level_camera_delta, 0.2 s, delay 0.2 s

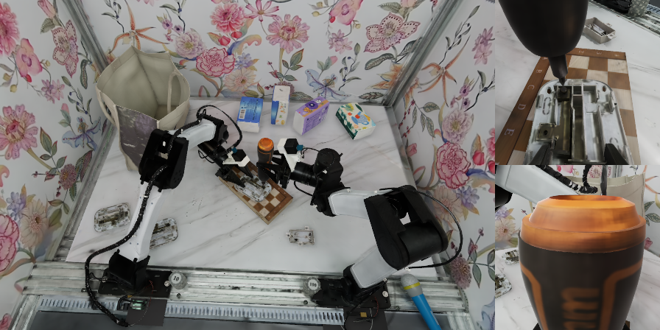R 49 667 461, -92 3 39, 39 2 92, 39. L -3 810 480, 73 43 -53, -59 -1 -81, 42. Camera 859, 0 83 55, 100 0 0

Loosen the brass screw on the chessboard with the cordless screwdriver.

R499512503497500499461 L500500500500500500489
